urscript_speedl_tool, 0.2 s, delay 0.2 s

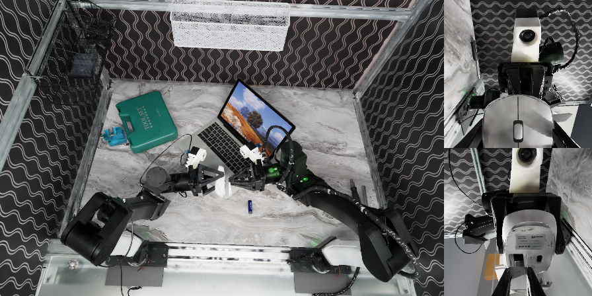R 53 762 301, -98 10 -16, 11 99 -2, 17. L 12 778 312, 99 -10 7, -10 -100 1, 57. Camera 989, 2 88 47, 100 -2 0

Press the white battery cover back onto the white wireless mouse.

speedl(in_tool([0.002, -0.002, 0.007, 0.00, 0.00, 0.00]), a=5) # right
rq_move(224) # right
speedl(in_tool([0.000, 0.000, 0.000, 0.00, 0.00, 0.00]), a=5) # left
rq_move(125) # left
